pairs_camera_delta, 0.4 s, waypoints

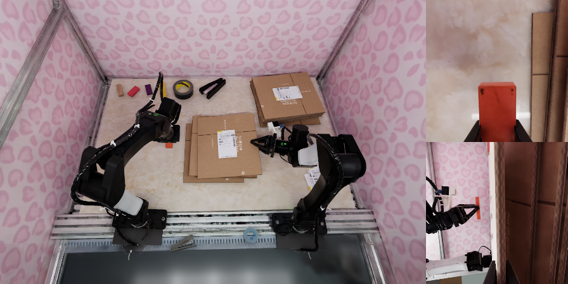R 172 2 978, -94 -16 30, 19 48 86, 7. L -180 -20 963, -3 16 99, 100 2 3, 29. Camera 941, 1 -48 -88

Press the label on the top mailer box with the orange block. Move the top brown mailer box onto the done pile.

R: position x=+2 y=-21 z=-38 rotation rx=+1.1 ry=-7.8 rz=+5.7 grip=-7 | L: position x=+2 y=+2 z=+3 rotation rx=-0.2 ry=+0.3 rz=+0.2 grip=-16
